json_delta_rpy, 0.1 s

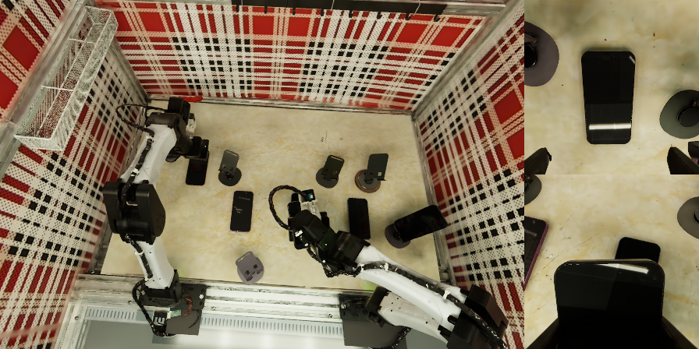R 237 -74 118, 60 22 -77, 28 -96 -5, 72. L 438 303 113, 18 -1 -98, 0 -100 1, 93. Camera 5 40 915, 42 2 -91, 6 -100 1

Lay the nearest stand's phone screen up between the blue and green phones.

{"right": {"position": {"x": 7.7, "y": -10.6, "z": -6.5}, "rotation": {"roll": -0.4, "pitch": 1.8, "yaw": -1.4}, "grip": 0.49}}
